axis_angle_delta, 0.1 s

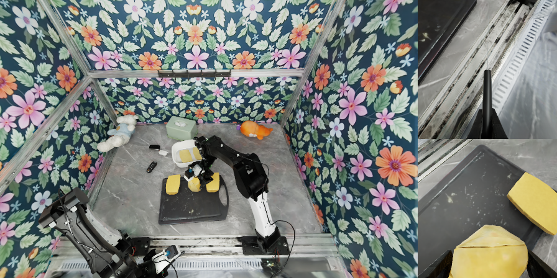R 266 5 89, -43 47 -77, 73 68 1, 82. L -58 85 92, 32 -57 -76, -87 -50 1, 9. Camera -112 -63 889, 63 0 -78, -1 -100 -1

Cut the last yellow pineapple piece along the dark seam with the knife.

right position: 0.3 0.0 -1.3; rotation: -0.83 -0.56 0.00 1.7; gripper: 8.2
left position: 0.0 0.0 0.0; gripper: 0.1
